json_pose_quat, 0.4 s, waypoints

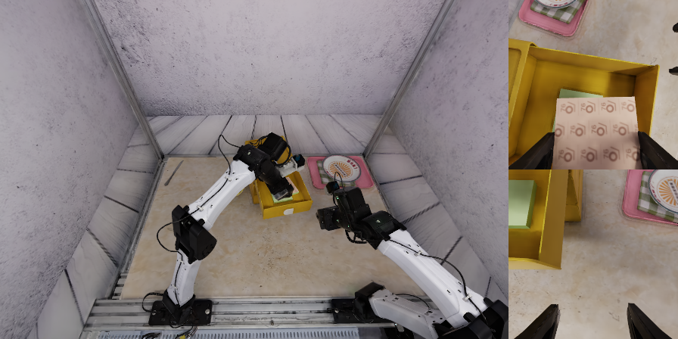R 271 -205 195, 62 13 -78, 21 -98 0, 63. L 348 -49 256, 22 -49 -84, -92 -38 -1, 74. Camera -124 61 884, 66 -1 -75, -1 -100 0
{"right": {"position": [0.271, -0.205, 0.195], "rotation": [0.034, -0.937, -0.102, -0.332], "gripper": 0.063}, "left": {"position": [0.348, -0.049, 0.256], "rotation": [0.150, 0.798, -0.534, 0.236], "gripper": 0.074}}

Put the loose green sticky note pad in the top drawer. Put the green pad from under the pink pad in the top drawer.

{"right": {"position": [0.270, -0.205, 0.195], "rotation": [0.035, -0.937, -0.102, -0.332], "gripper": 0.062}, "left": {"position": [0.374, -0.059, 0.218], "rotation": [0.211, 0.732, -0.593, 0.261], "gripper": 0.050}}
